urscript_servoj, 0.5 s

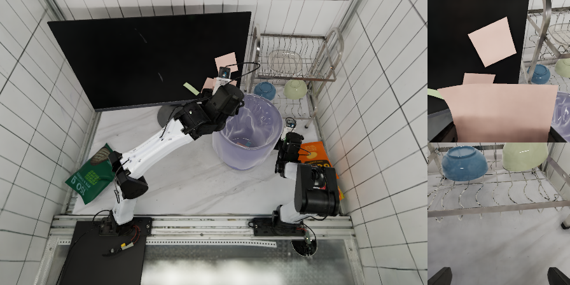R joints -7 88 25 38 1 2, 388 -356 85, 90 -13 -43, -15 -99 -1, 93. L joints -58 117 133 -50 -44 -23, 377 -73 365, 90 -14 -41, -17 -99 -4, 75. Camera -139 -42 955, 48 0 -88, 0 -100 0
servoj([-0.1182, 1.5300, 0.4281, 0.6596, 0.0255, 0.0385]) # right
rq_move(0) # right
servoj([-1.0153, 2.0347, 2.3147, -0.8813, -0.7645, -0.4037]) # left
rq_move(50) # left

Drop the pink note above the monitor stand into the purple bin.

servoj([-1.1819, 2.2549, 2.5422, -1.0413, -0.7084, -0.4702]) # left
rq_move(65) # left
